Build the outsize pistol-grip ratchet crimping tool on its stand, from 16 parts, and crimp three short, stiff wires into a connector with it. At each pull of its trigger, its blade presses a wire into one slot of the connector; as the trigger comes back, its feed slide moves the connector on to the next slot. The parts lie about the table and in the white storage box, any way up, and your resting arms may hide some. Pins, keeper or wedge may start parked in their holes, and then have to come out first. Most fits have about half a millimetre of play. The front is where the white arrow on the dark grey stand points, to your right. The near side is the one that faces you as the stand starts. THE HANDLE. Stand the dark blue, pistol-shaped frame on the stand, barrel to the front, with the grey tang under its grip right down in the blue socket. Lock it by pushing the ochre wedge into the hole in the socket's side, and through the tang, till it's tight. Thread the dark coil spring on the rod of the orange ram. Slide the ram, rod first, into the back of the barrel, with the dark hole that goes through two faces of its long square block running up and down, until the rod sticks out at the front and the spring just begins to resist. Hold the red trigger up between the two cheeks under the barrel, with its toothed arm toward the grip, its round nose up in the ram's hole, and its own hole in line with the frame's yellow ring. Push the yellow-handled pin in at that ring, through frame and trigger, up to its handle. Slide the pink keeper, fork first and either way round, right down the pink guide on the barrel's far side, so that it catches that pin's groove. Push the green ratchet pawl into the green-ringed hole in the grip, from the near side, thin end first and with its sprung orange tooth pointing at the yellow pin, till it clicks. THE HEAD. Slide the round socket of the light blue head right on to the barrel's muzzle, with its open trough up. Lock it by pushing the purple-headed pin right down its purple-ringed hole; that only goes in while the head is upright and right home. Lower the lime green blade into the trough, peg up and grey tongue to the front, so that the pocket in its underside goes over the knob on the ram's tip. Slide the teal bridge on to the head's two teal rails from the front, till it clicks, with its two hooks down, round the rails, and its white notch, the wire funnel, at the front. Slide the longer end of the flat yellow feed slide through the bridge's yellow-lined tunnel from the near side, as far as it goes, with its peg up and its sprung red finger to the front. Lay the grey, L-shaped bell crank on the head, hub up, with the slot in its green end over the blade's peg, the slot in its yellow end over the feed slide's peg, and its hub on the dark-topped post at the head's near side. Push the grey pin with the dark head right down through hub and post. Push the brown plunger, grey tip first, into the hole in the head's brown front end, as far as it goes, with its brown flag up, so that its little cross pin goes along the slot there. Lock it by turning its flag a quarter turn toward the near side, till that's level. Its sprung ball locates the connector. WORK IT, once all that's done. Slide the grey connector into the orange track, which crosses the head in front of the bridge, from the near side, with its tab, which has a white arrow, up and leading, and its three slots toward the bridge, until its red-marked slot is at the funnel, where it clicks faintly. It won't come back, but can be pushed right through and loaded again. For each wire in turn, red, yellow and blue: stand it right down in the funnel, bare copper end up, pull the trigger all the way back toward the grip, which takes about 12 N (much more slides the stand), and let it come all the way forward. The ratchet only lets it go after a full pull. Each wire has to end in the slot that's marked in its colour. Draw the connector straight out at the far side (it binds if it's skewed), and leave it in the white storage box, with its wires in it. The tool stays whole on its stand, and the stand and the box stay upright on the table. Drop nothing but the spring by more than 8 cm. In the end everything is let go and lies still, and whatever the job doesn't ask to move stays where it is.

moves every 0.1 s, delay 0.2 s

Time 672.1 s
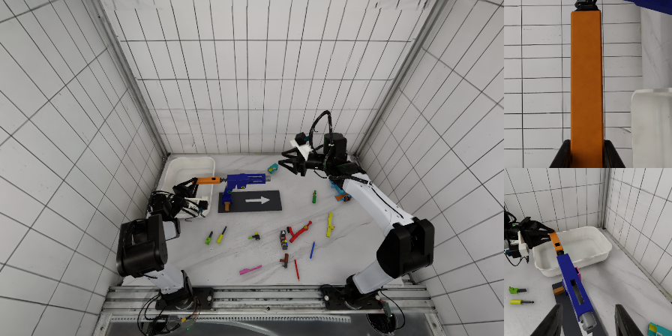C549 R527640384411526537538500593042 L442675383545501589500600499022

L509497501
L507497501502499501490
L505497501
L506497501
L507497500502500501490
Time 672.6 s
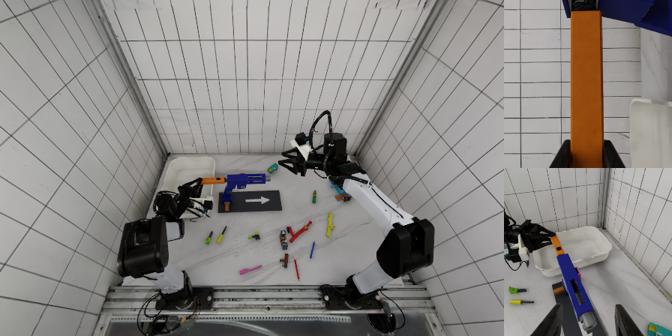C549 R527640384411526537538500593042 L446675384545501589500600499022

L507497500
L504497500
L502498500
L501497500
L502497500
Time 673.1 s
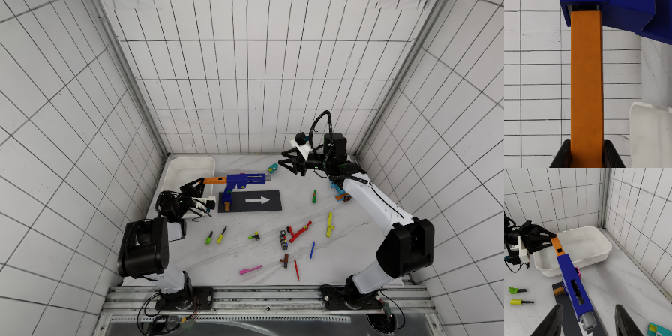C549 R527640384411526537538500593042 L448675384545501589500600499022

L502497500
L502497500
L501498500
L501498500
L501498500
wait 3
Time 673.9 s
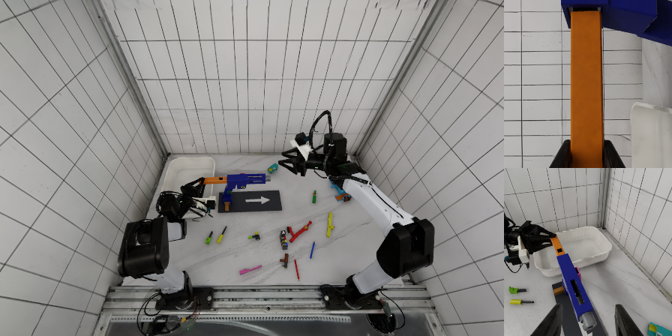C549 R527640384411526537538500593042 L449675384545500589500600500022

hold
hold
hold
hold
L500501500500501500490
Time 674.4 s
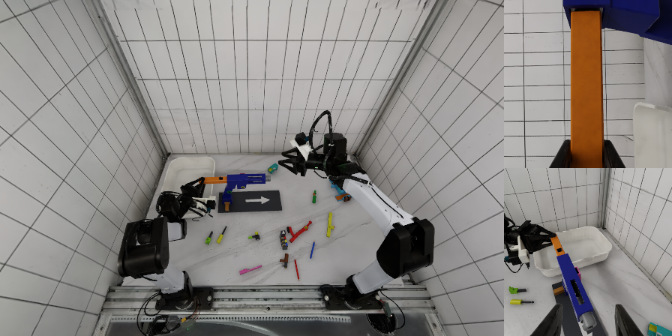C549 R527640384411526537538500593042 L449674384545500589499600501022

L501502500
L501502500
L502502500
L502502500
L502502500
L501502500
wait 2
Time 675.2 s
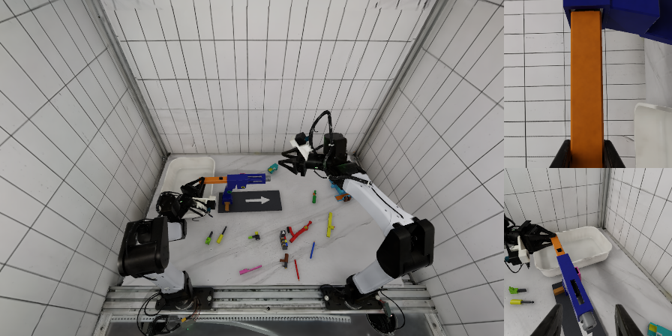C549 R527640384411526537538500593042 L449675384546499589499600501022

hold
L501500500
L502500501
L502500501
L502500501
L502500501
L501500502
L501500502
L501499502
L501499501
L501499500
hold
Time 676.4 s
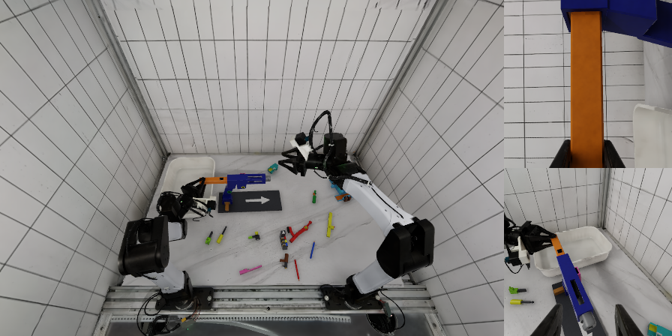C549 R527640384411526537538500593042 L449675384546499589499600501022

L501499499
L501500499
L501501500
hold
L502501501
L503501501
L504501501
L506501500
L505501500
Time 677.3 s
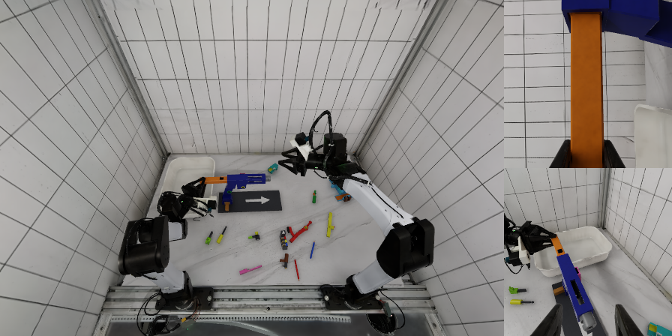C549 R527640384411526537538500593042 L450675384546499589499600501022

hold
hold
hold
hold
hold
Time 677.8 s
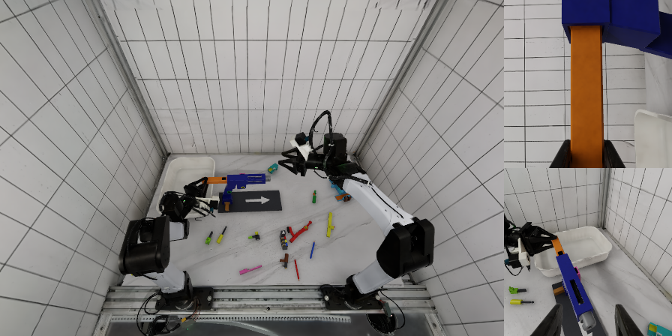C549 R527640384411526537538500593042 L452675384547499589499600501022

L501500500500498500490
L504500500
L507500500
L507500499
L505500498
L502500498
L500500498
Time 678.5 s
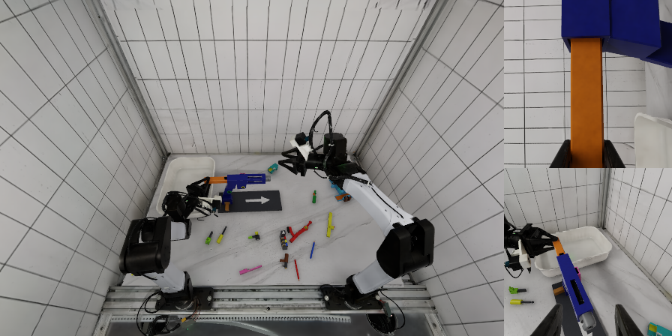C549 R527640384411526537538500593042 L455675384546499589499600501022

L500500498
L499500498
L499500498
L499500498
hold
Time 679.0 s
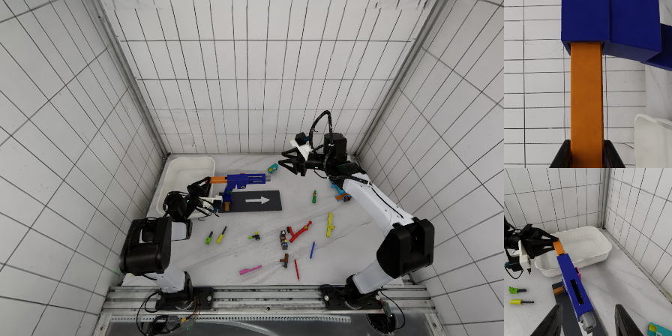C549 R527640384411526537538500593042 L455675384546499589499600501022

hold
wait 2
L501500500
L502500500
L502500500
L503500500
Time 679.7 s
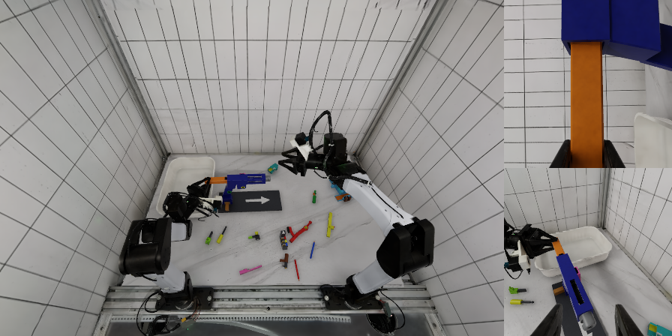C549 R527640384411526537538500593042 L455675384545499589499600501022

L503501499
L503500499
L503500499
L503501499
L503501499501502499490
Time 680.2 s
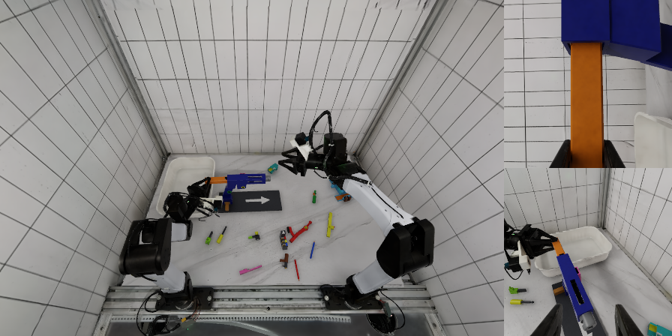C549 R527640384411526537538500593042 L455675384544499590499600501022

L503501500
L502500500
L502500501500502500490
L505500501
L507500501
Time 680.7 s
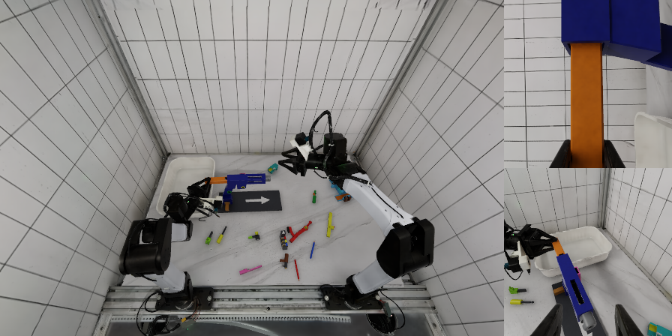C549 R527640384411526537538500593042 L455675384544499590499600502022

L506500501
L504500501
L501501502
hold
hold
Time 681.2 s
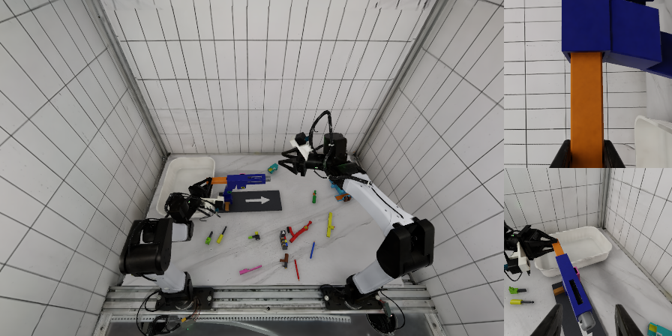C549 R527640384411526537538500593042 L456675384545499589499600502022

hold
hold
L503500502
L505500502501500500490
L507500502
L506500502
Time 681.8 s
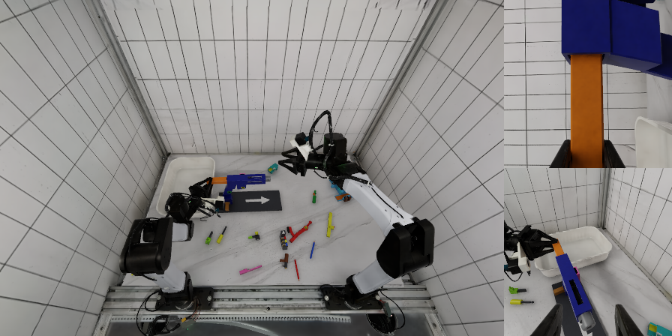C549 R527640384411526537538500593042 L458675384546498589499600503022

L507500501
L507500501500500500490
L505500501
L502500501
hold
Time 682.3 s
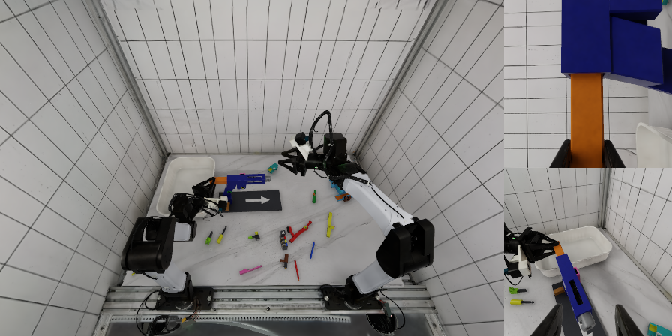C549 R527640384411526537538500593042 L460675384546498589499600503022

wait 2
L505500502
L511499503500498500490
L514499503
L512500502500499500490
L508500502
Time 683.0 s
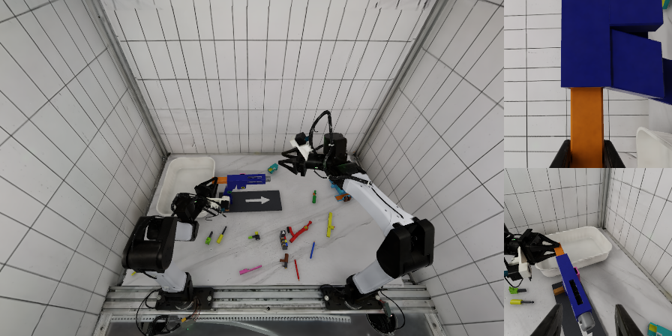C549 R527640384411526537538500593042 L465675384546498589499600503022

L507500502
L505500501
L504500501
L503500501
L505500501
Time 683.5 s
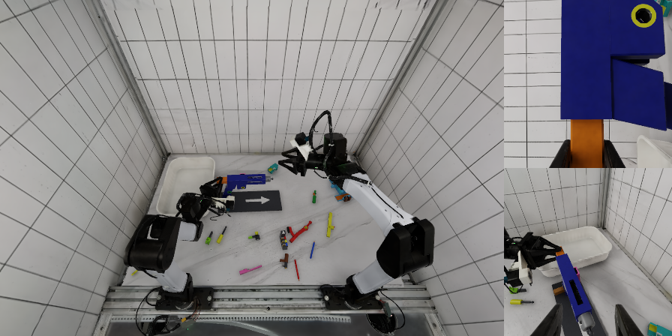C549 R527640384411526537538500593042 L468675384546497589499600503022

L506500501500500500490
L504500501
hold
hold
hold
